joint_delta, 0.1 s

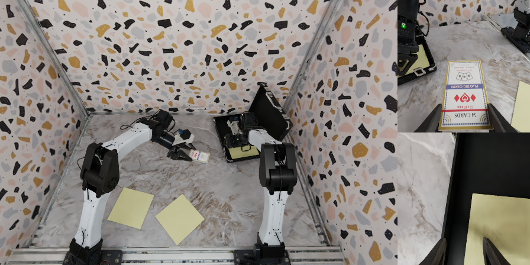R joints 2 124 89 -27 -20 -9, 513 -233 47, 44 35 -83, 31 -92 -22, 43. L joints -27 130 110 -53 62 70, 368 -42 152, -27 -86 -44, -96 29 3, 52. Camera -125 -54 887, 64 -2 -77, -1 -100 2

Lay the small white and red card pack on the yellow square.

R482433515429446402540 L500500500501500500459
